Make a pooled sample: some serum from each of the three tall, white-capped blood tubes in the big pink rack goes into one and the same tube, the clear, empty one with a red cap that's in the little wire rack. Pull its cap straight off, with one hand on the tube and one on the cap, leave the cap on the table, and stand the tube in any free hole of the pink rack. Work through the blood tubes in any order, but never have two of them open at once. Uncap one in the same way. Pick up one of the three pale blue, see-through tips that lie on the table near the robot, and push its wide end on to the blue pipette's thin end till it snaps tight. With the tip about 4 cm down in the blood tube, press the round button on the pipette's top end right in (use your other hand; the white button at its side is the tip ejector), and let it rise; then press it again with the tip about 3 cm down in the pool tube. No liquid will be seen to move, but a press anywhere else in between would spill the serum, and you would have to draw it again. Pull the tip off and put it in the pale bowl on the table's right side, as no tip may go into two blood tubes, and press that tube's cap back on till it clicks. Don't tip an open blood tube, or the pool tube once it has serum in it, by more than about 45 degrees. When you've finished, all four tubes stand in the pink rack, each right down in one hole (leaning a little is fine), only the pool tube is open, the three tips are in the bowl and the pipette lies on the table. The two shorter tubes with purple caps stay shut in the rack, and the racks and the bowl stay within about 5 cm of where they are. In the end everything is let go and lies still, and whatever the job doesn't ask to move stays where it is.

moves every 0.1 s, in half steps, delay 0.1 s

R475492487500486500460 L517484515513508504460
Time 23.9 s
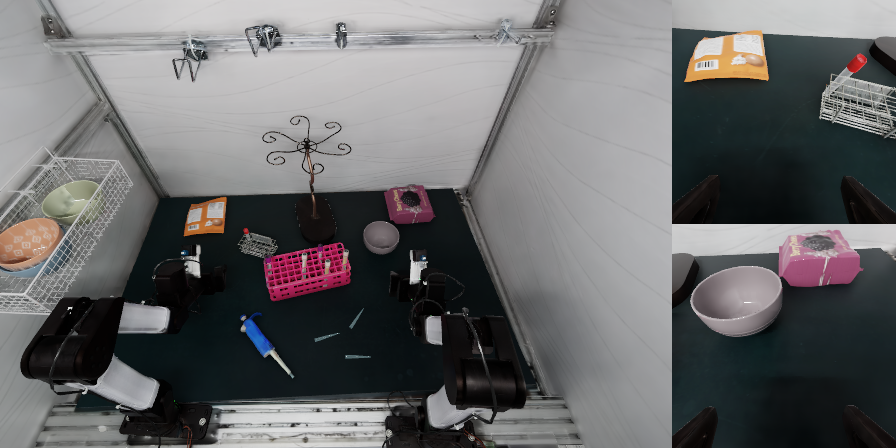C549 R547703379492549587600504507093 L402705387505546589600493498092

R449486471500470502460 L535468530526518507460
R410462449506448501460 L560464547537530511463
R377438437511432502476 L585462556544540516483
R359424428515422503486 L590456562548542515491
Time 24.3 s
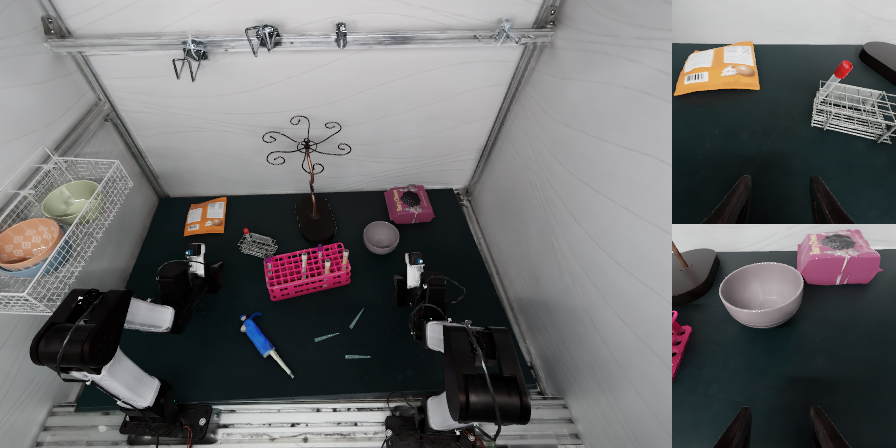C549 R543702375485550585599505515045 L405705389508541591600495494046

R354424423515418503500 L584444563549540513500
R359436418513418502500 L564442553545530509500
R361444416508418500500 L549448541536524507500
R377446427508428500500 L533460524525518505500
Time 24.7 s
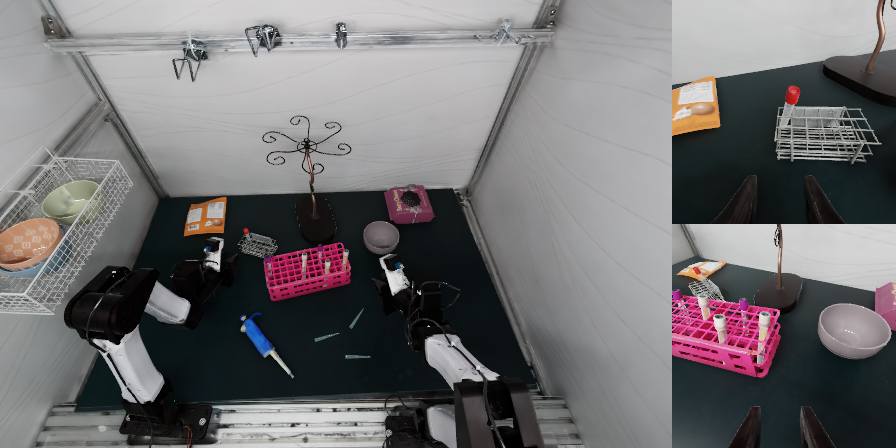C549 R520687362449540577584502555031 L417703398524525594597504475037

R392440438510436500500 L521472514517512505500
R418444455511452502500 L516480507511508504500
R438450466511462502500 L513488505509506502500
R463466479507476503500 L511490506506506501500
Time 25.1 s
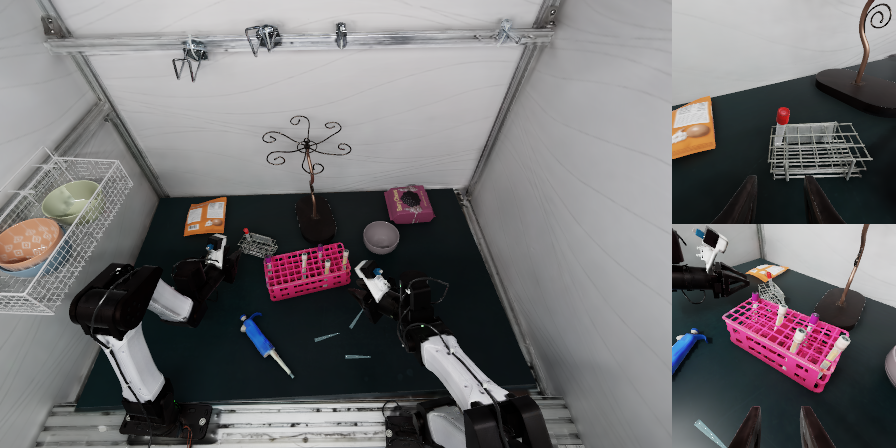C549 R506681353429538560565500576031 L419699400527519594595508471037

R477472488507484503500 L511490506506506501500
R485474495507490503500 L509492504504504501500
R487474496507492503500 L507496503
R487474498507492503500
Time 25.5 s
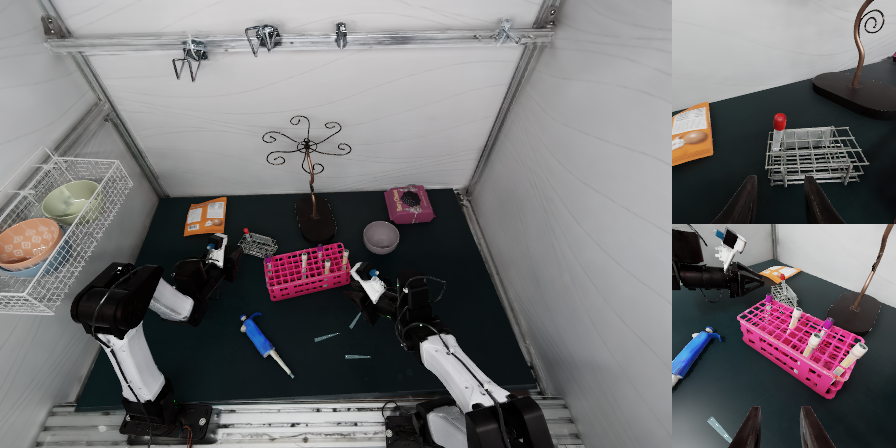C549 R504681351426538556560500580031 L420698400529517594595509470037

R487474498507492503500
R490476500506494501500
R494482499504496501500
R498492498
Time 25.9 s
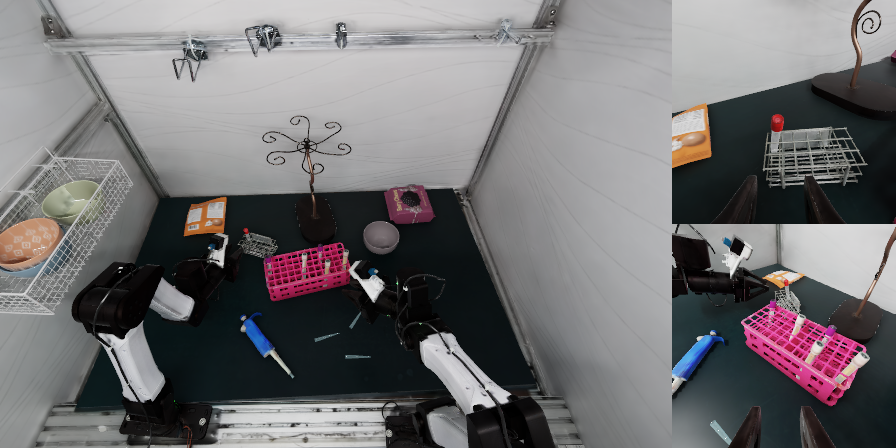C549 R502678350424536555558499581031 L421698401529517594595509469037

hold
hold
hold
hold
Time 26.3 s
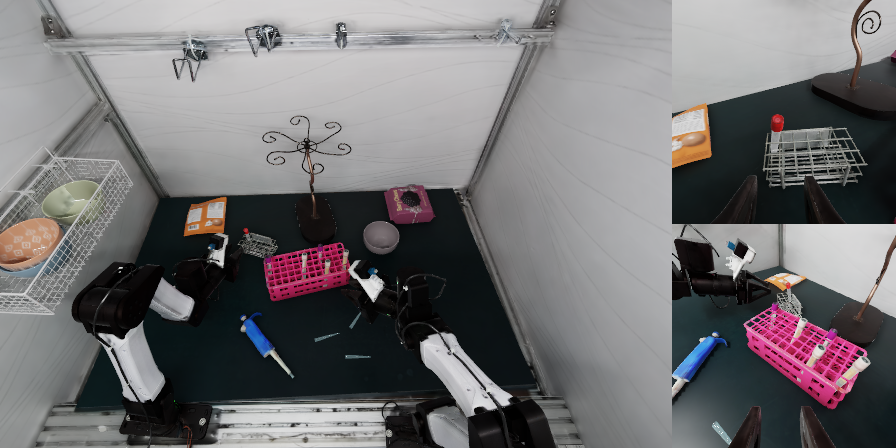C549 R502677350424535554557498582031 L421698401529517594595509469037

hold
L502500518501500506500
L507500533504498509500
L513500556505498515500
L517508564504496518500
L515514562501496516500
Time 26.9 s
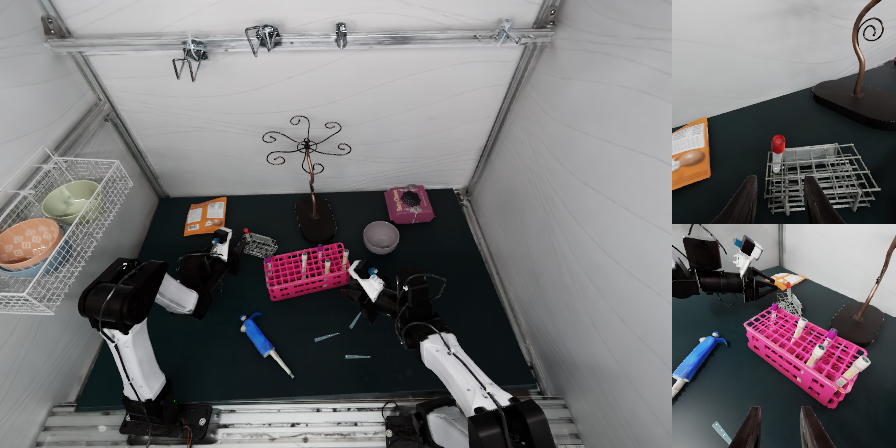C549 R502677350424535554557498582031 L423696407530513595594514469037

L511520557498496513500
L506524542494496509500
L503524534493496505500
L500522518493496504500
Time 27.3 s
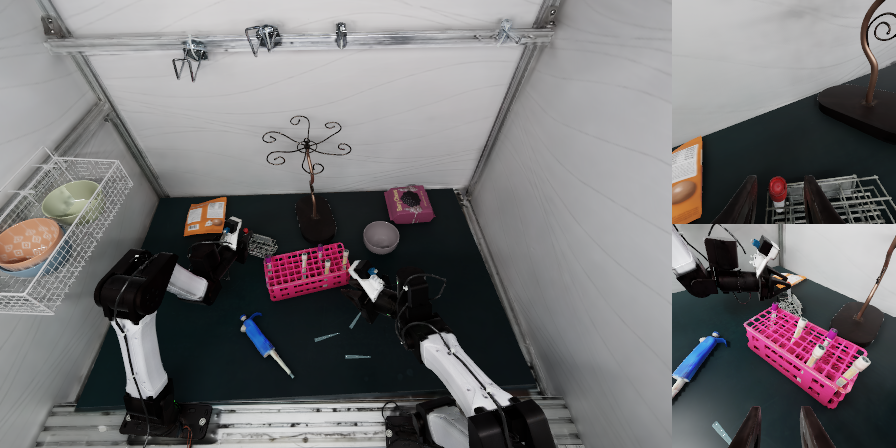C549 R502677350424535554557498582031 L426696417529511595593520469037

L498520509493496504500
L496520499492496502500
L496518499492496502500
L496516499494496501500
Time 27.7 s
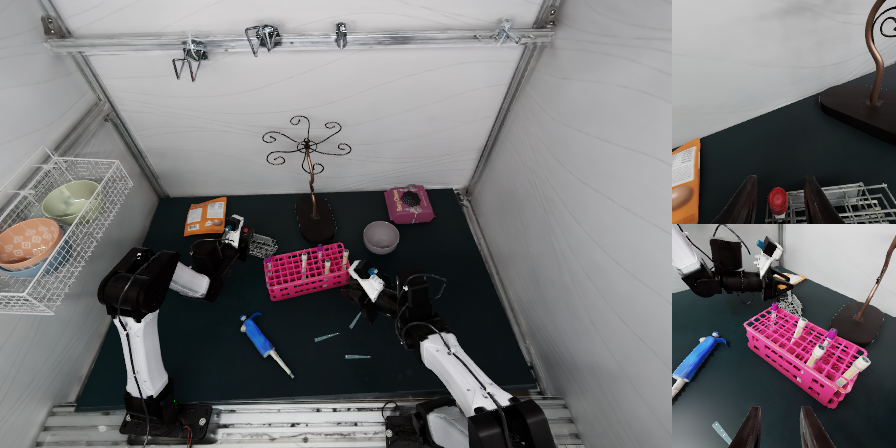C549 R502677350424535554557498582031 L426696418529512595593520469037

L496516499494496501500
L496514499
L498512498
L498508498
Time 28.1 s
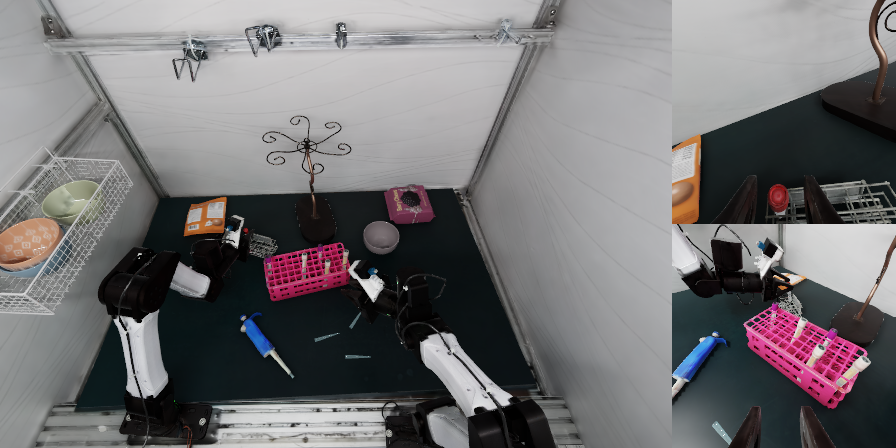C549 R502677350424535554557498582031 L426697418527513595593520470037

L500504498
hold
hold
hold
L500502498500502500463
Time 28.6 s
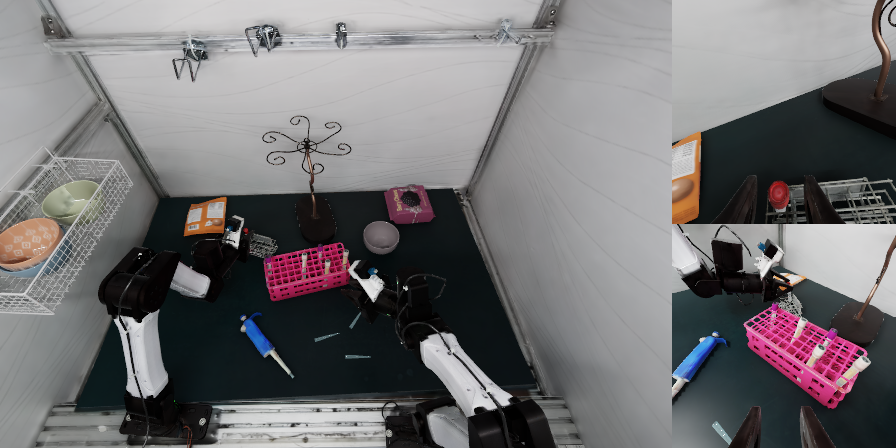C549 R502677350424535554557498582031 L426698418527514595593520471037

L500502498500502500463
L500500498500502500485
L500502498500500500488
L500502498500500500488
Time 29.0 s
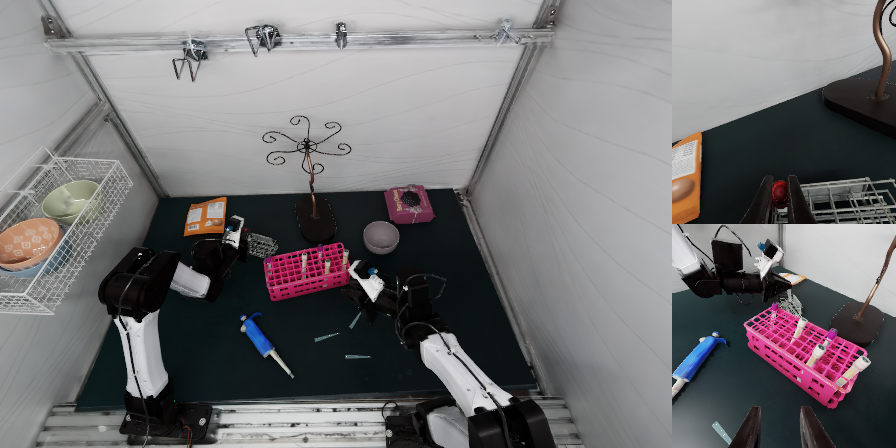C549 R502677350424535554557498582031 L426698418527514595594520471013

L500502498500500500488
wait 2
R494500499502496500510 L501488496496500501490
R489498498502492502510 L504472491
R481496498502486502505 L508448488
R471490496505480503500 L513424485
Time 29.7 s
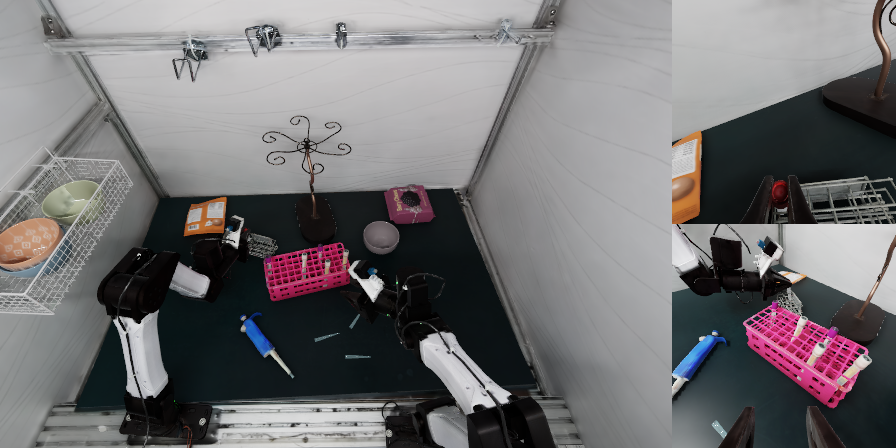C549 R502678350424536554557499582040 L426698418527516595593520470013

R460482494507472505500 L521406484498504500490
R450476494509466506500 L525406481496506499490
R445474493510462508500 L533412463487520495490
R443474489508460509500 L544412444480536490490
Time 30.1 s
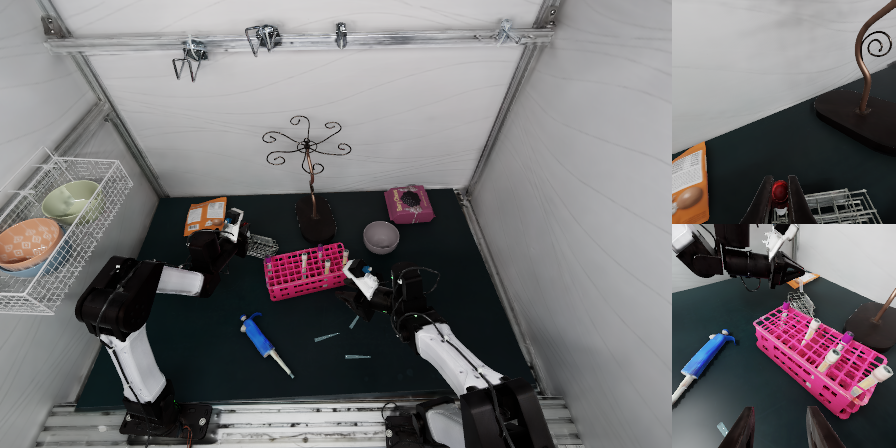C549 R498679350419536546549500587040 L429687415529518594593520468013

R442476487508460509500 L554404424476552484490
R442476485508458509500 L564396410475564478490
R444478485508458509500 L569412396476572482490
R446478484508460509500 L571430384477576486490
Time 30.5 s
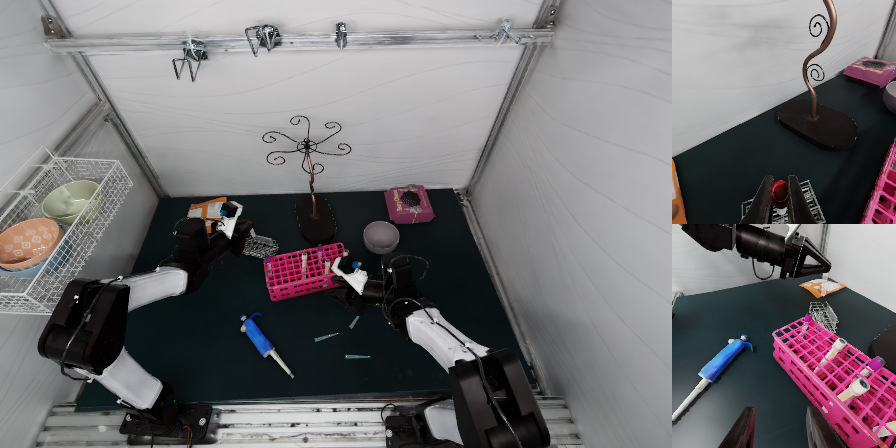C549 R491677350411533532534500594040 L437674405551523583583510445013

R450482484505462507500 L582458367482582491490
R451484481504462507500 L586474358489584496490
R456488482501464506500 L589478352495586497490
R459492480501466506500 L592478347500588498490
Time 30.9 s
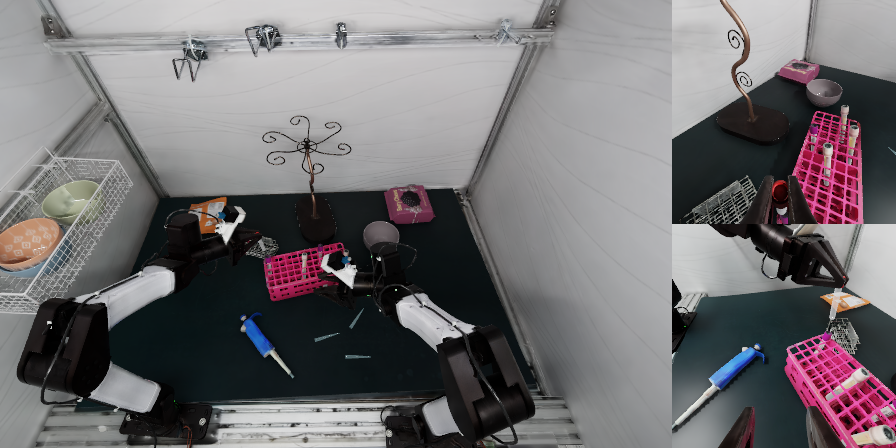C549 R485675350406530519519498598040 L448670389578527556558500419013

R465494478499470504500 L590476347502586498490
R467494478499472504500 L585472352504582497490
R472494481497476505500 L571462374507572495490
R474496483497478505500 L560460390507562495490
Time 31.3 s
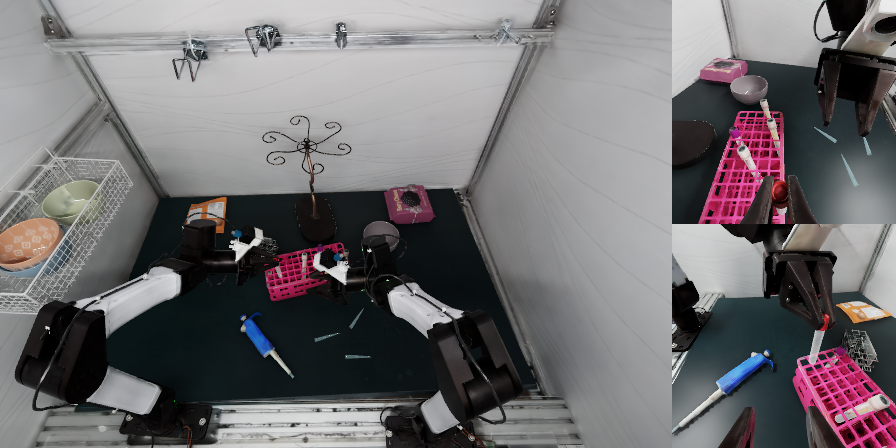C549 R480674350404528508508497600040 L463671368594529520521497402013

R480496484496482503500 L542464416505548495490
R483496485496486503500 L532472434503538495490
R473492485496488503500 L518478458501524496490
R462490485496490503500 L507482474499516496490
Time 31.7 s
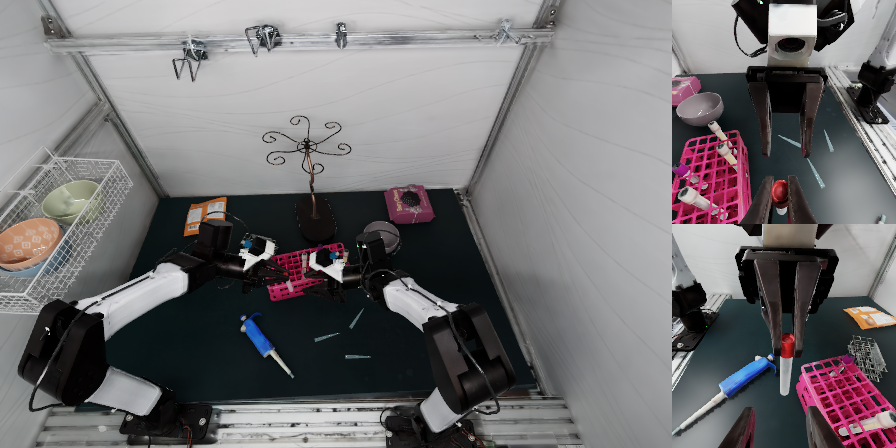C549 R478674350404528504503496600040 L471668357596528499499500400013

R451488487496490503500 L503480483499510496490
R447484492496494503500 L502478487501508496490
R453484497 L502476489501506496490
R459486498 L502474491501506496490
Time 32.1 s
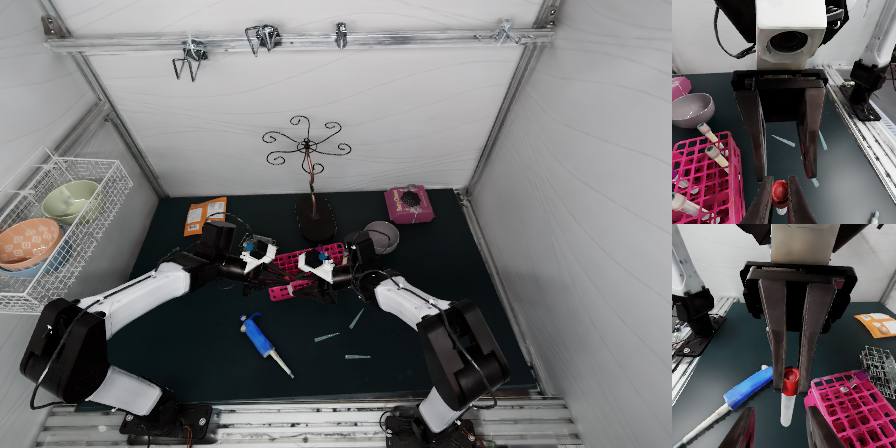C549 R472672347404527499498497600040 L471669355596528496496499400013

R474492501 L502476491501506496490
R484494503 L501482494
R491498504 L501492494
R492498502 L499496496
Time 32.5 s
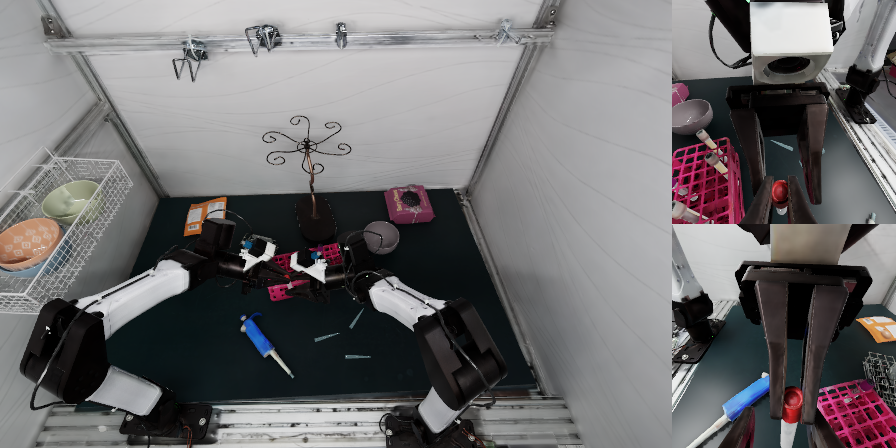C549 R468671347404527499498497600040 L471667354596526493493500400013

R492498500 L500496498
R492498500
R494498499
R496498499 L500496500
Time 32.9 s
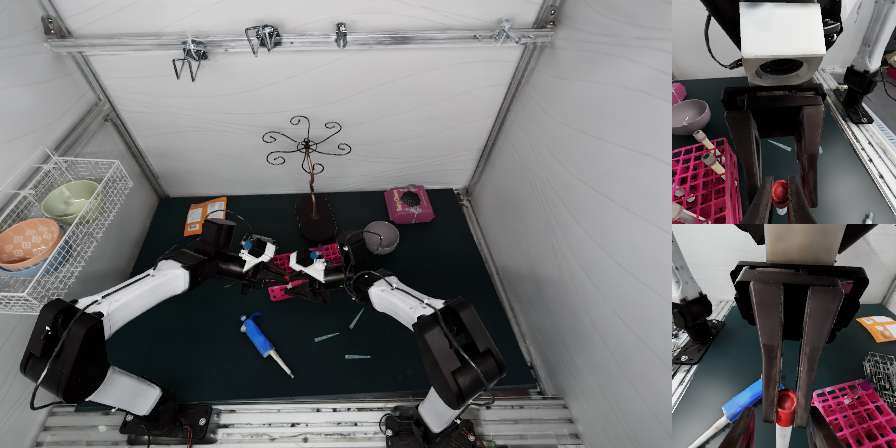C549 R468671347404527499499498600040 L471667354596526493493499400013

L500496500
hold
hold
hold
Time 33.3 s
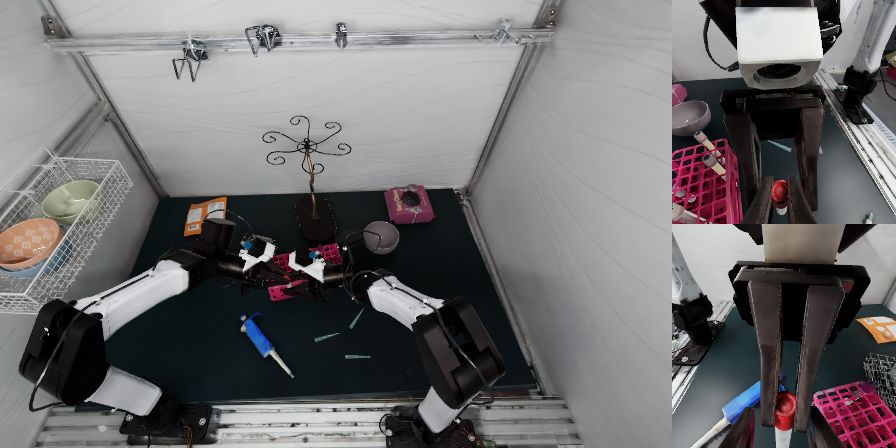C549 R467671347404526499498498600040 L471666354596526493493500400013

hold
hold
R500500500500498500460
R500500500502498500460
R499500496500498500483 L501502504
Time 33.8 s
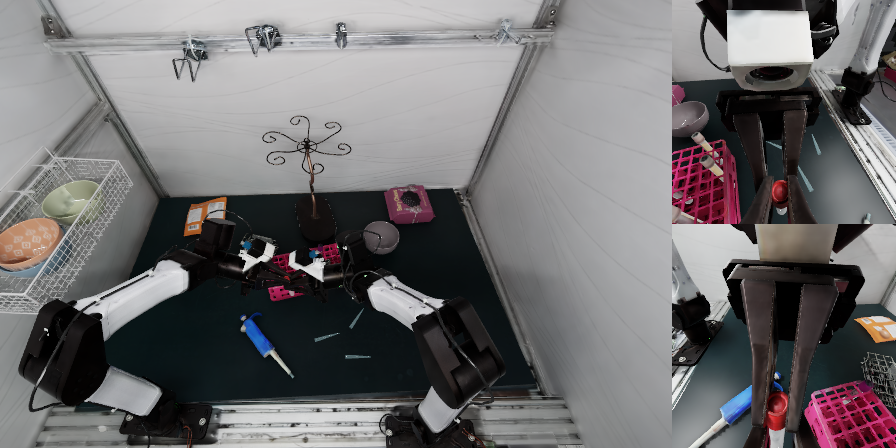C549 R467671348404527500499498600017 L472666353596526492492499400013

R499500494500496500485 L499502506
R499500494500496500485 L499502506
R499498494500496500486 L501502506
R499498494500496500486 L501502504
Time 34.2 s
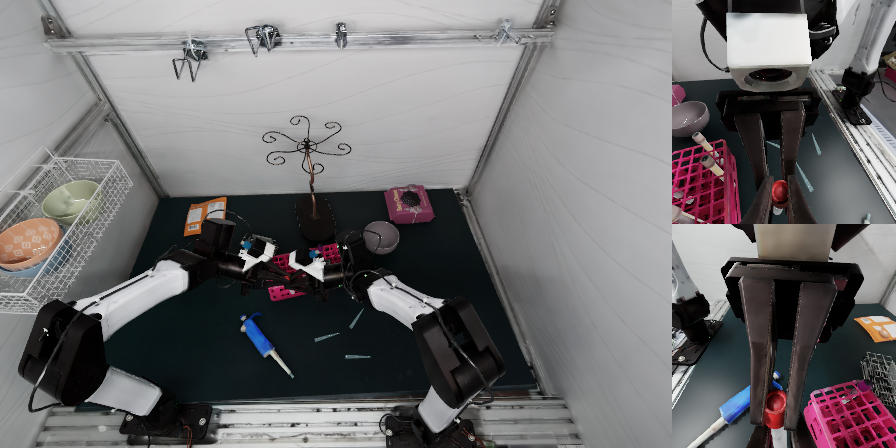C549 R467671348404527500499497600015 L472666353596526492492499400013

R499498494498496500487 L501502504
R499498494 L501502504
R499498494 L501502504
R501510494496498499490 L502464502514500497490
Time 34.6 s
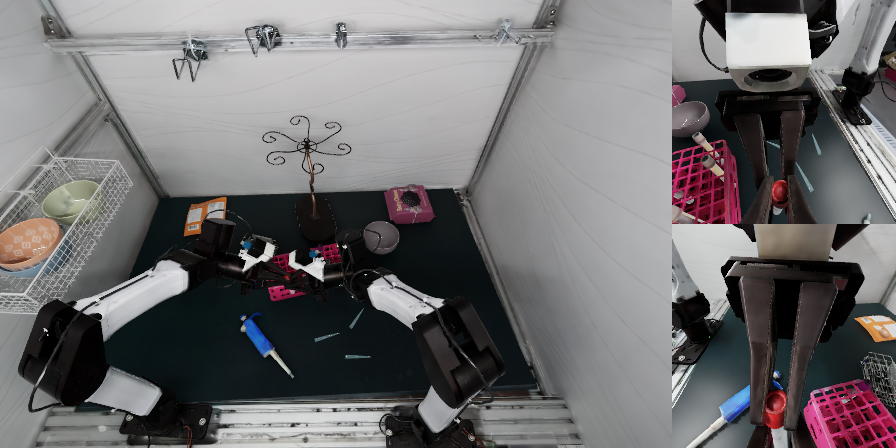C549 R467671348404527500499497600014 L472666353596525492492499400013

R503520493491500496490 L504428497525502493490
R505530493489502494490 L506384489541504490490
R507548493484504489490 L511346482554508483490
R513570491476508482490 L514312467562514475490
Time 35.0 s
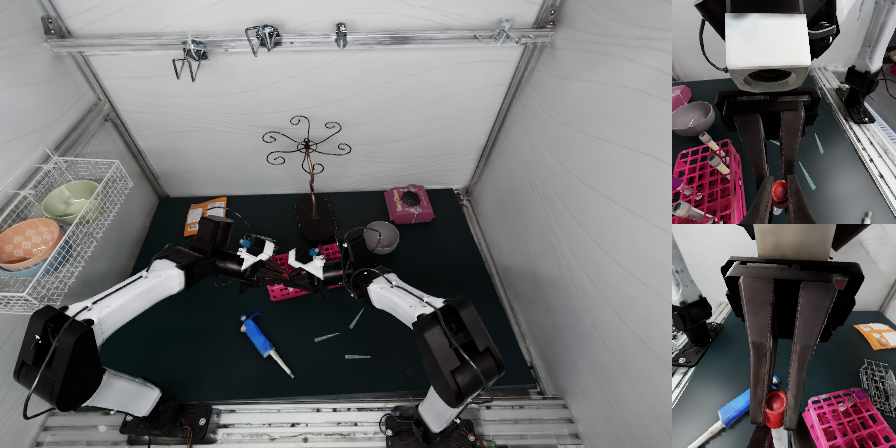C549 R467668348403524499497493600014 L471662354596529496495503400013

R516596491466512474490 L519284451571522465490
R518610490464516471491 L518306449562526463490
R518630490456518466491 L516328450553528461490
R516636491454516466491 L514390467532526465490
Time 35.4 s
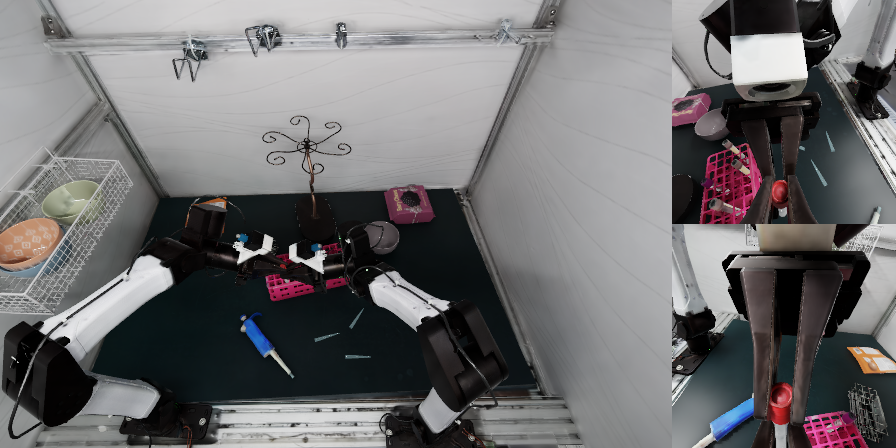C549 R467664348402521497494490599010 L472648353595530502495521402013

R512574500478512482491 L500510490494514489490
R510512510501510496491 L495614517457504509490
R507496513511508502491 L493658526440498516490
R507492513513508504491 L489638518444496513490
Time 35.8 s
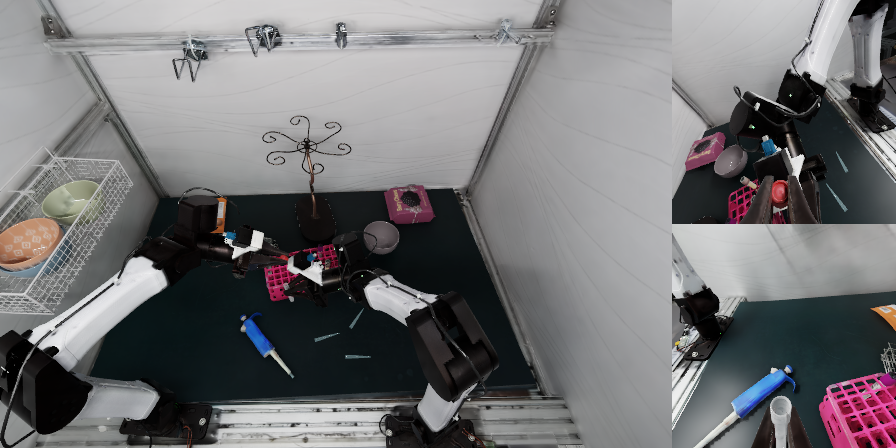C549 R467676346405529494495505600010 L474643352598521497491528405013

R505486513515506505491 L489610508451496510490
R501472516518506509491 L493604504454496513490
R499464516520504510491 L493606504455494517490
R499460516520504510491 L492600502457494521490
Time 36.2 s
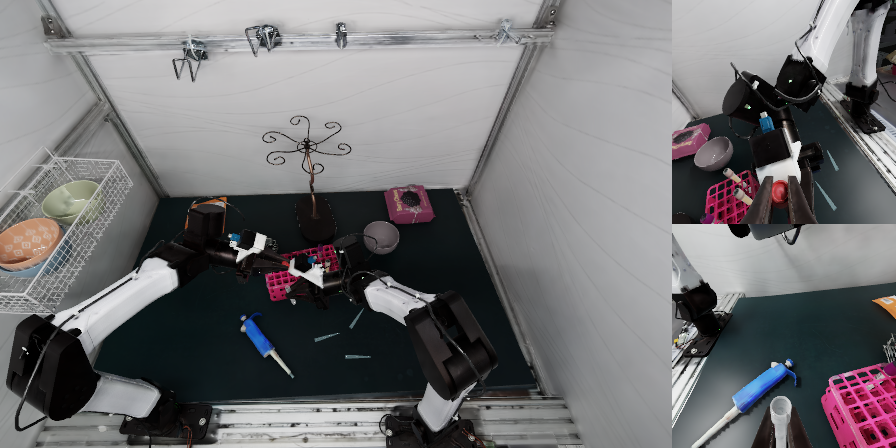C549 R468679345405531495497508600010 L473650354598517493490520402013

R497456517523502512491 L492594500460492522490
R497454515523502512491 L494590499462492522490
R498460513520502510491 L496566491469496516490
R502470512515506505491 L495540487477500509490
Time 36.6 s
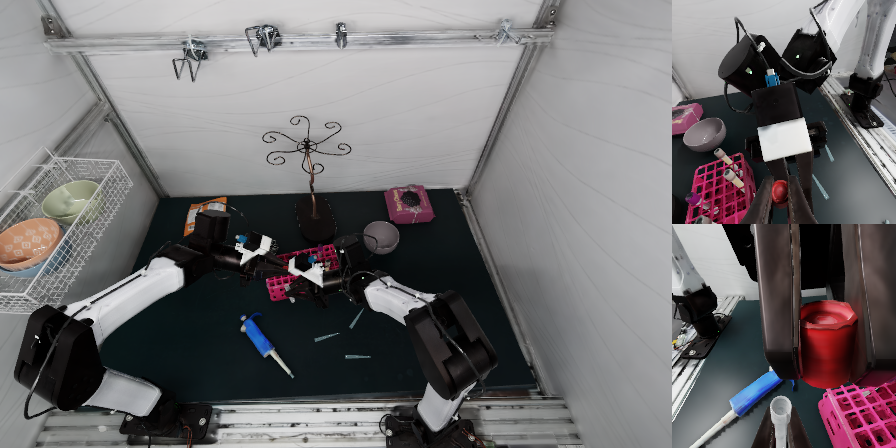C549 R467677346404528495496504600010 L472659356597523496493510401013

R504478511511506504491 L497530484481500506490
R506488509506506501491 L497526486483502505490
R506502509502506498491 L498518490488502502490
R505510507497506496491 L499508496494502501490
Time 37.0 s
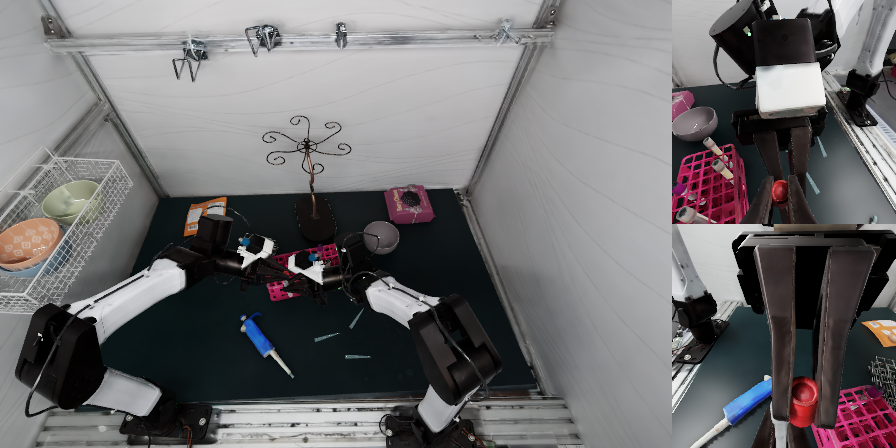C549 R467672346403525496496497600010 L472663354596526494494502400013

R505510505497504496491
R505510503
R502510502
R502508500 L500496500
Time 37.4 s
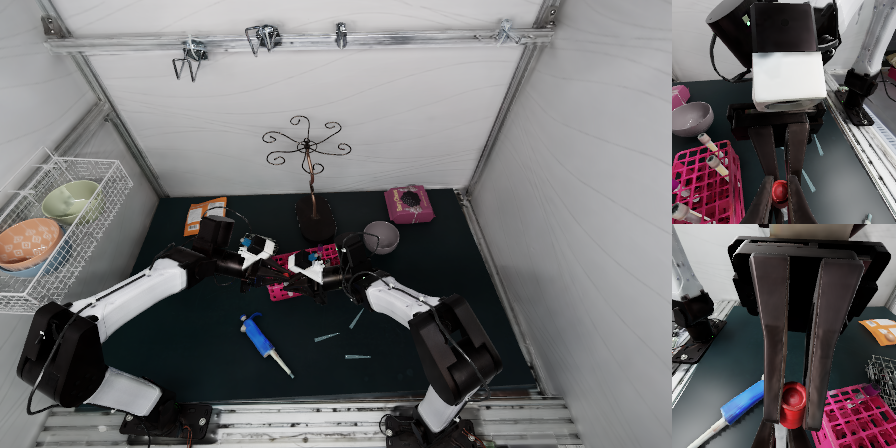C549 R467672347403526498497496600010 L471664354596527494493500400013

R502508500 L500496500
R502508500 L500496500
R502506500 L500496500
R502506500 L500496500
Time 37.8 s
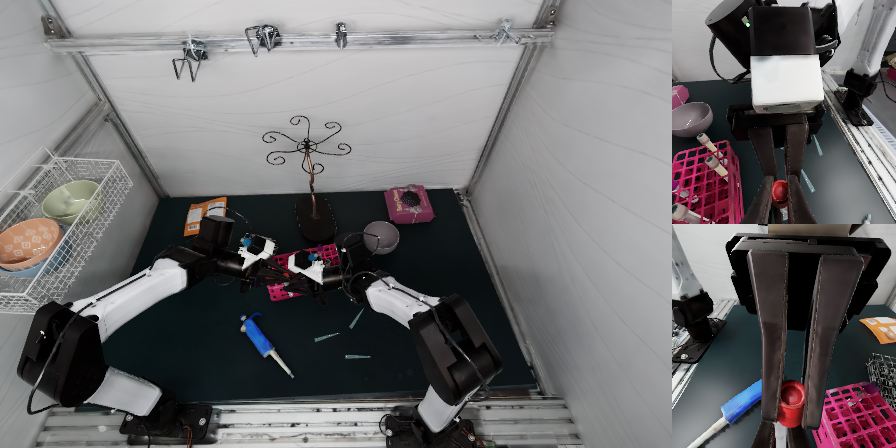C549 R467673347404526498497497600010 L472664354596526493493500400013

R502504500 L500496500
hold
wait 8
L493482495500502500490
L487466488498504500490
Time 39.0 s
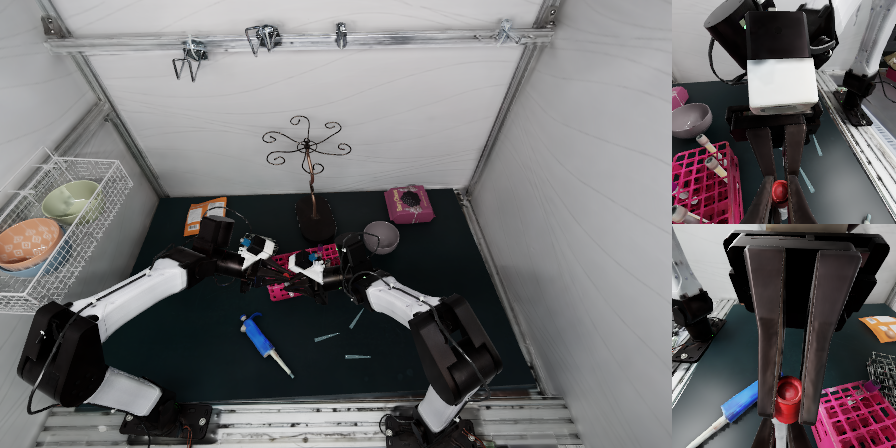C549 R467673347404527498497497600010 L472664354596526493493500400013

L447458513502496500490
L408458539504486499490
R499500504500504500491 L383496558502460502490
R498498511500508500491 L385530558499444504490
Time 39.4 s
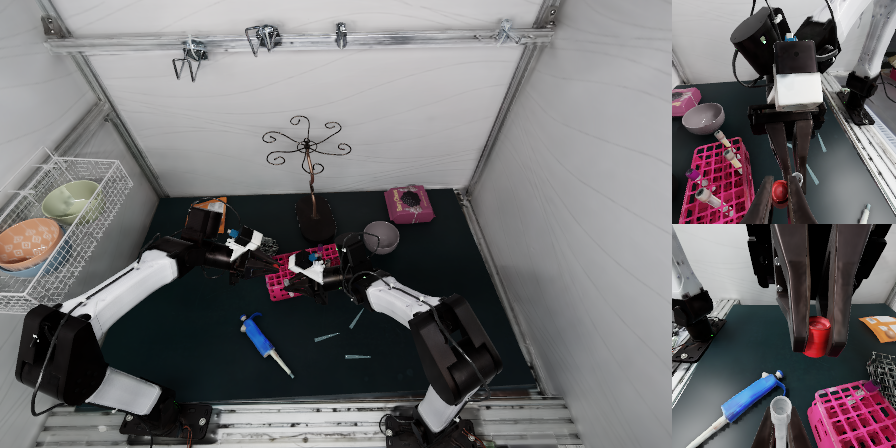C549 R467673347404527498497498600010 L463659359597526499498502400013

R496498531502524502491 L398562549495430505490
R496498552502542502491 L401568567497418507490
R494498573502564502491 L397564588502410508490
R491492589503580504491 L394558603505404507490
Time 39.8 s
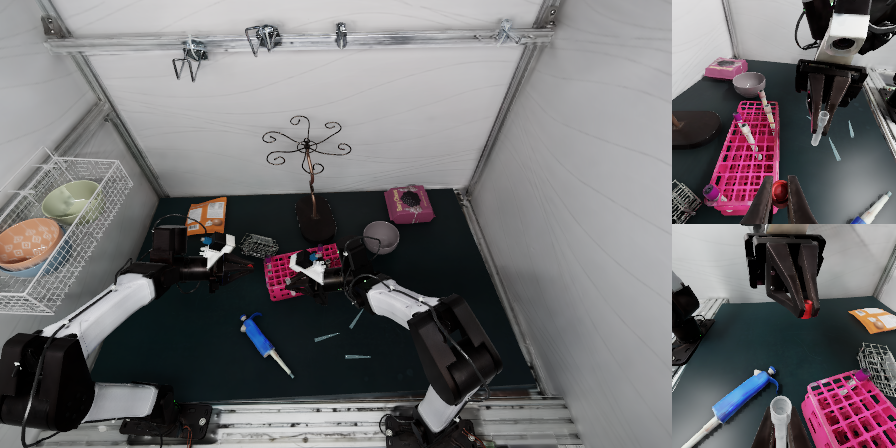C549 R467676351404528508508499600010 L446670364591529529530498405013

R489484596505588507491 L398556604509404504490
R492476602508594509491 L404556599513406502490
R495476607508596509491 L424566587516416499490
R499484606506598509491 L440578579516422499490
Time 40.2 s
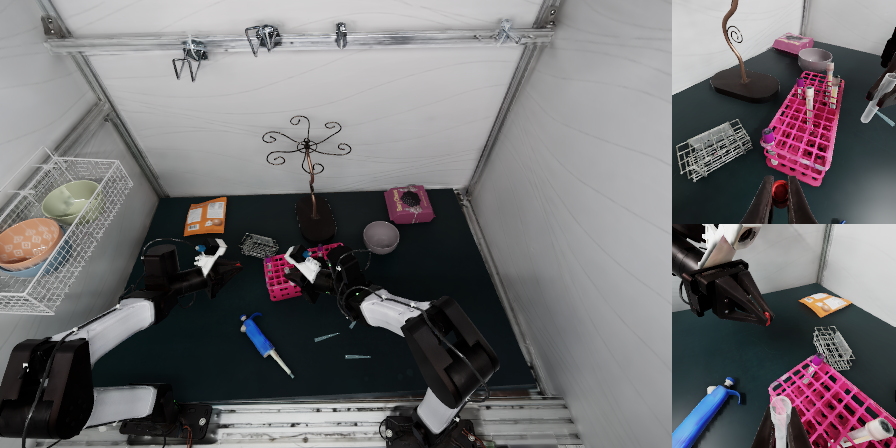C549 R464678361415530542544498590010 L432684375571534562566499425013

R497488598504588509491 L463598560512434498490
R494474593509580513491 L481600547512442498490
R497470578513562514491 L484576540516452497490
R498478564513546514491 L483550536520460496490
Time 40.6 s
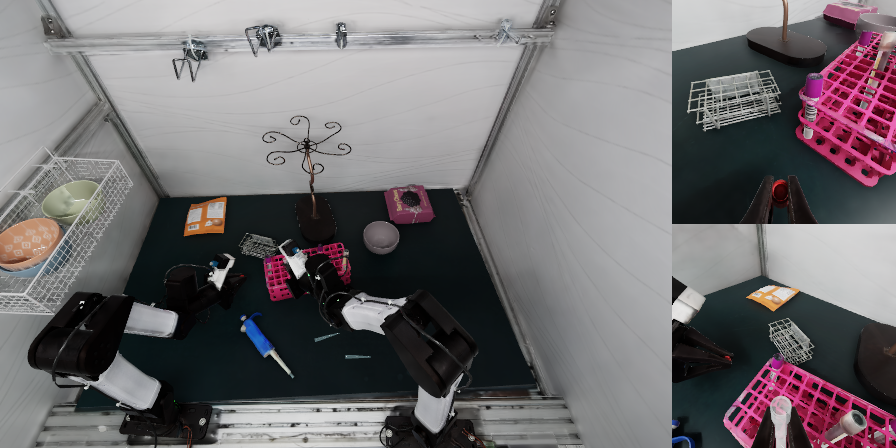C549 R461683372434533567570497571010 L429705378554540574582498442013

R503492544511532512491 L480518535524470495490
R500502533508520511491 L481506528522478496490
R494486522509514513491 L483502518514482497490
R491474516511508512491 L484500509506486499490
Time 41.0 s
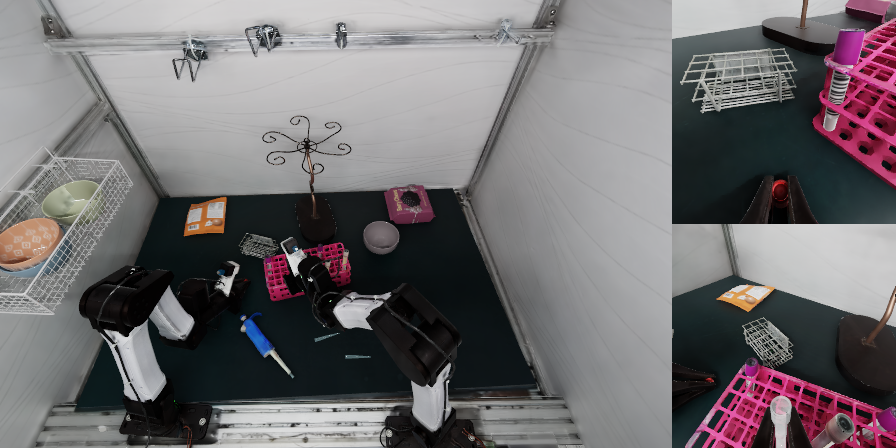C549 R461687379446533577581496559010 L429716381546536581587499451013

R491466514511508512491 L487500505502488500490
R490466512511506512491 L486502503500490500490
R490470510508506511491 L488502502500490500490
R490472510508506511491 L488502502500490498490
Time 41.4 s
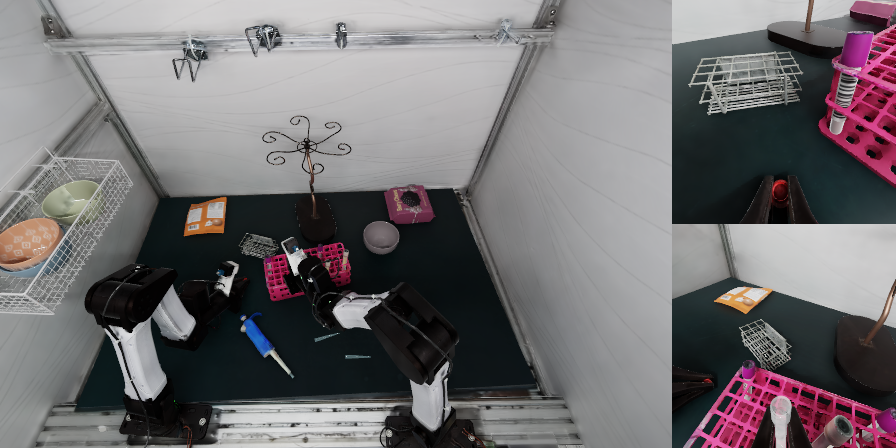C549 R461687380447532578582496557010 L428715382544534583588501453013

R489476508508504509491 L490502500500492498490
R491480506505502507491 L494502499
R495486505 L496502499
R498492502
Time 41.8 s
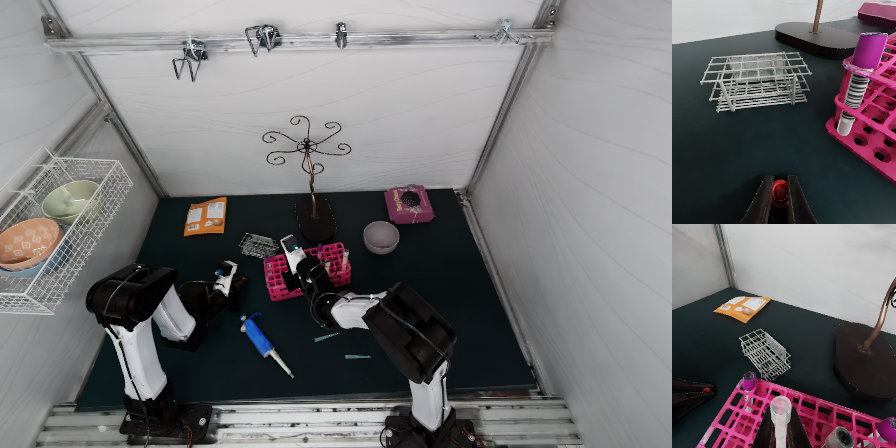C549 R460684381447527581583498555010 L427715383540534585590500457013

hold
hold
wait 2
R498504500503500504491 L502502498500500500522
R498504502507500507491 L502502498500500500522
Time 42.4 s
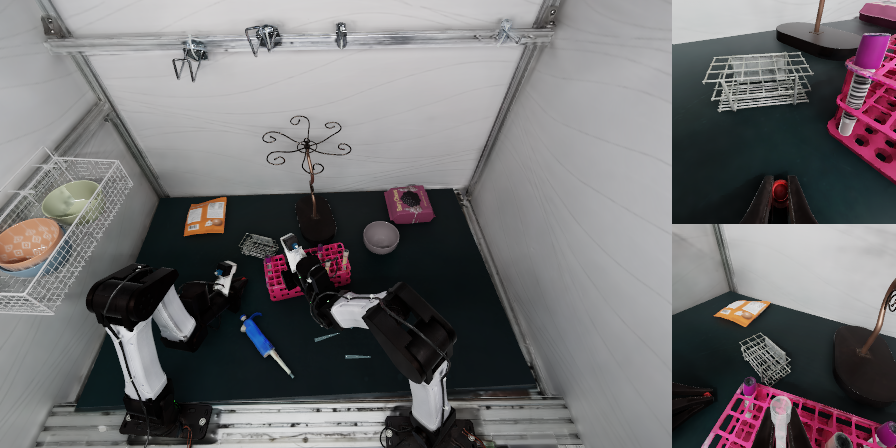C549 R460683381447525581584498555010 L427715383540534585591500457014

R498512500508502509491 L500502498500500500518
R500520498508502509491
R503528495503502505491 L501508496496500501500
R505534493 L501514494492500502500
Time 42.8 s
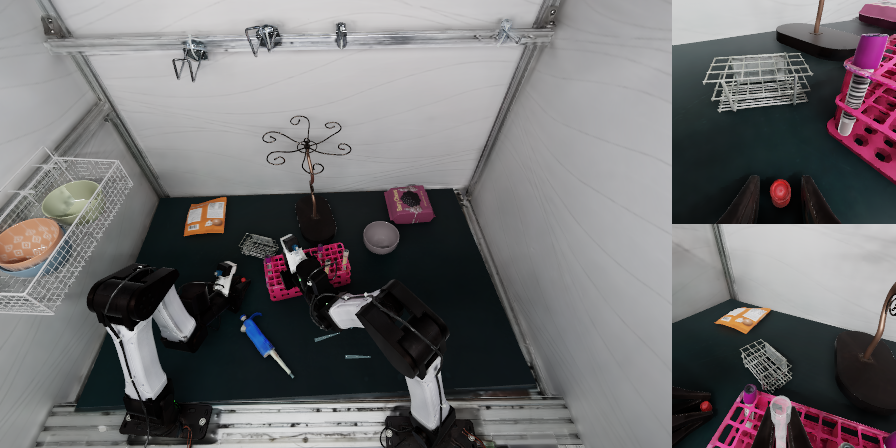C549 R459683382447520582584500555010 L427715382540533585590500457033

R507536495498500498491 L497498486490500502500
R507540493 L493484477488500502500
R507544493493500495491 L489452467488500502500
R505546495491500494491 L487422468492500502500
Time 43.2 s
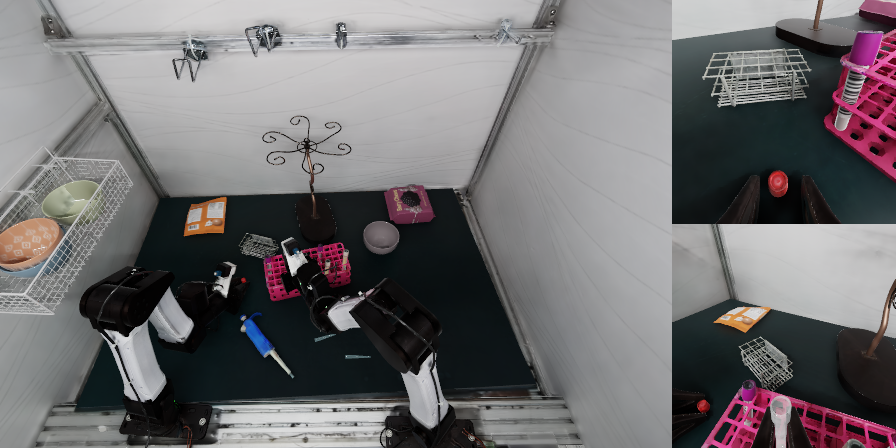C549 R459686382447519582584500554010 L426715381540536584591500457033

R507546495491500494491 L492400469498500500500
R507546493493500493491 L493404467496502501500
R507540493495500495491 L494438469492502502500
R507530493495500497491 L497460474488502502500
